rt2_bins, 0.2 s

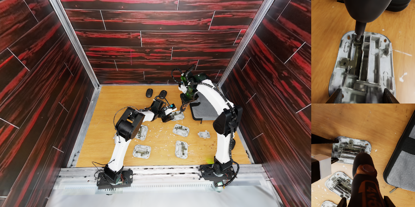R 397 -164 180, 15 1 -99, 33 -94 4, 43. L 393 -81 17, 18 -78 -60, -97 -24 2, 45. Camera -109 90 862, 60 -5 -80, -7 -100 1

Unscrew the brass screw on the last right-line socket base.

0 128 128 128 118 126 212 255 128 128 128 128 128 128 125
